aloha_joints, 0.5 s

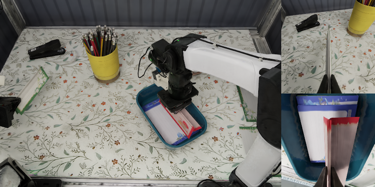R joints 36 97 73 -69 1 5, 232 -135 104, -5 -5 -100, 52 -85 1, 6. L joints 45 45 24 -28 48 41, 234 359 143, 83 -23 -50, -26 -97 1, 4. Camera -129 -41 704, 57 3 -82, 2 -100 -2
[0.782, 0.780, 0.416, -0.494, 0.843, 0.707, 0.04, 0.626, 1.701, 1.277, -1.204, 0.020, 0.089, 0.06]

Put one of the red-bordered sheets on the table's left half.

[0.782, 0.780, 0.416, -0.494, 0.843, 0.707, 0.00, 0.625, 1.662, 1.302, -1.216, 0.010, 0.096, 0.00]
